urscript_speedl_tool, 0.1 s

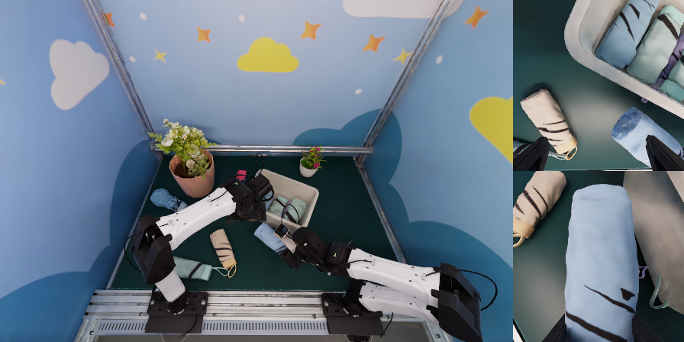R 114 785 306, -50 75 43, 64 -1 77, 45. L -26 709 398, 4 96 28, 100 -5 4, 92. Camera 882, 1 75 66, 100 -1 0

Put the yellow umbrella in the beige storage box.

speedl(in_tool([0.000, 0.000, 0.000, 0.00, 0.00, 0.00]), a=5) # right
rq_move(255) # right
speedl(in_tool([-0.080, -0.095, 0.059, 0.16, 0.01, -0.29]), a=5) # left
rq_move(0) # left
